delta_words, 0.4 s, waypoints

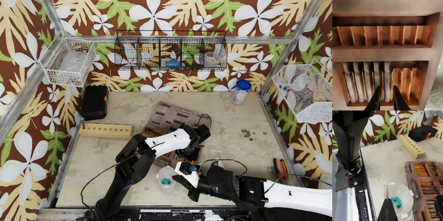R 33 657 217, -85 41 33, 36 1 93, 2. L 99 848 382, 3 100 8, 93 0 -38, 16. Camera 885, 0 78 63, 100 0 0

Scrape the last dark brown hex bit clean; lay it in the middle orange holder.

R right 0 close 2 L left 24 up 62 away 15 tipaway 5 tipright 2 close 1
